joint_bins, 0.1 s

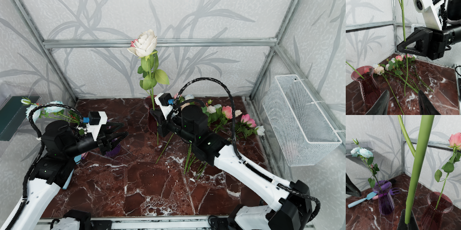R joints 43 76 68 2 -7 -1, 316 16 371, 63 76 -11, 77 -64 -1, 1. L joints -11 52 51 -8 49 6, 254 121 351, 48 -87 -10, -87 -49 1, 41. Camera -114 -51 882, 63 -1 -78, -2 -100 0

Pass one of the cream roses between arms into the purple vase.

128 128 128 128 128 128 0 126 129 129 129 127 127 110
